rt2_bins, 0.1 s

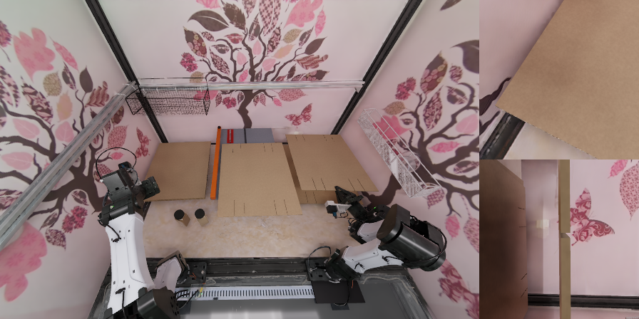R 300 -398 141, 95 31 -6, 6 0 100, 4. L 268 455 247, 67 35 -66, 46 -89 0, 75. Camera -58 63 800, 64 0 -77, -2 -100 -1

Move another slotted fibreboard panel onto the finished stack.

0 128 128 118 135 137 127 255 128 128 128 128 128 128 46
